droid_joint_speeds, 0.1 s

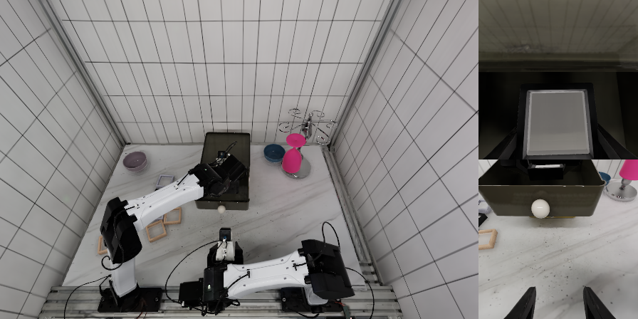R joints 93 96 70 -72 58 99, 127 -24 176, 85 -3 -52, -4 -100 0, 50. L joints -50 111 101 -54 -26 -43, 355 -5 195, 59 -4 -81, -3 -100 3, 69. Camera -127 -62 902, 65 0 -76, 0 -100 0

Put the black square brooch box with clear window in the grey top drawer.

[0.00, 0.00, 0.00, 0.00, 0.00, 0.00, 0.45, 0.00, -0.02, -0.04, 0.01, 0.01, 0.00, 0.09]
